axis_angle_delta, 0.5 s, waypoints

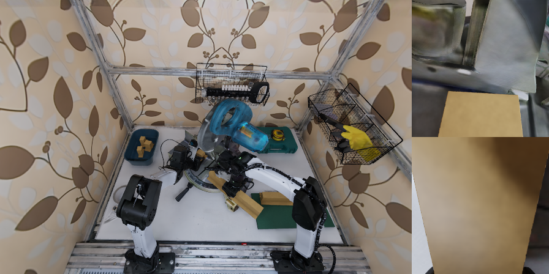R 268 -54 100, 0 0 -100, 73 -68 0, 64. L 449 106 103, 63 -58 -51, -57 -80 21, 38. Camera -92 96 909, 65 -2 -76, -1 -100 2

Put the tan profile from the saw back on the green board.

right position: -0.2 -0.1 0.5; rotation: -0.88 0.42 0.24 0.8; gripper: 6.4
left position: 4.0 16.9 5.8; rotation: 0.68 0.43 0.60 3.2; gripper: 0.5
